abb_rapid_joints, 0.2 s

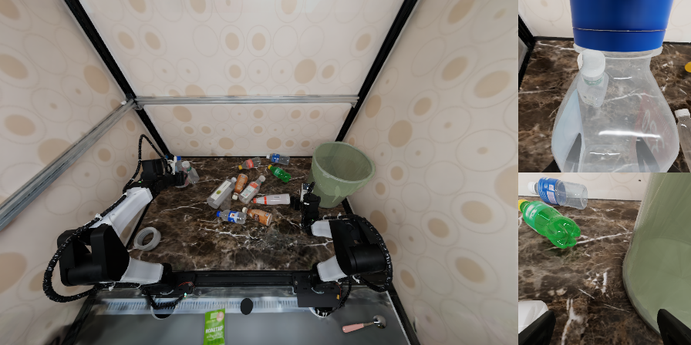R joints 5 90 23 39 12 0, 382 -303 70, 88 -12 -47, -9 -99 9, 95. L joints 7 87 63 -16 9 4, 436 332 184, 76 -6 -64, -3 -100 5, 50. Camera -59 -59 799, 64 -1 -77, -1 -100 1
T_ROB_R: MoveAbsJ [5.3,89.8,22.7,38.9,11.7,0.1], vmax, fine, tool0;
T_ROB_R: g_MoveTo 94.8;
T_ROB_L: MoveAbsJ [7.4,87.3,62.8,-16.4,8.5,3.5], vmax, fine, tool0;
T_ROB_L: g_MoveTo 50.1;

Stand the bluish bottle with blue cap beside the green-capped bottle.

T_ROB_L: MoveAbsJ [12.0,89.4,59.7,-1.3,11.3,4.2], vmax, fine, tool0;
T_ROB_L: g_MoveTo 9.3;
